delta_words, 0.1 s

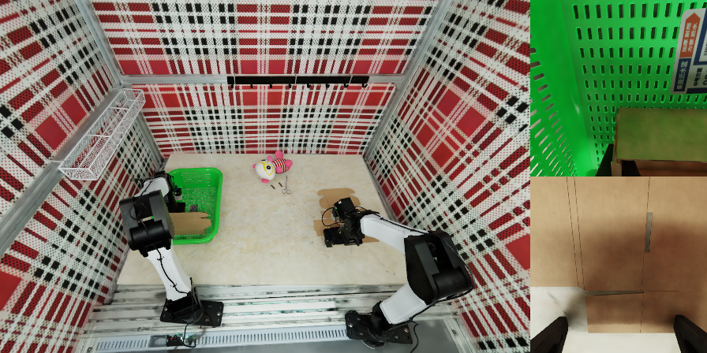R 314 839 386, -1 99 16, 100 0 9, 86. L -360 821 463, -4 100 -2, 100 4 6, 4. Camera 855, 1 75 66, 100 -2 0

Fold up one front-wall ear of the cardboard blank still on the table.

R right 3 down 7 away 2 tipright 1 L right 0 tipaway 0 close 4
